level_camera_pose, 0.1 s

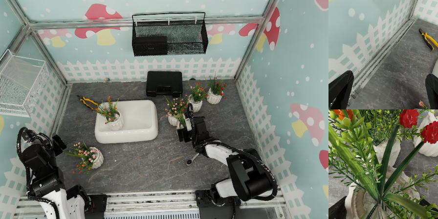R 125 888 478, -28 66 70, 93 0 37, 91. L -495 725 324, -55 37 75, 81 0 59, 91. Camera 957, 1 83 56, 100 -1 0
R531722369472566570593500537091 L376681331445537575581500559091

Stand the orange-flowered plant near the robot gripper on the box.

R530720372472563572593500537092 L376681331445537575581500559092
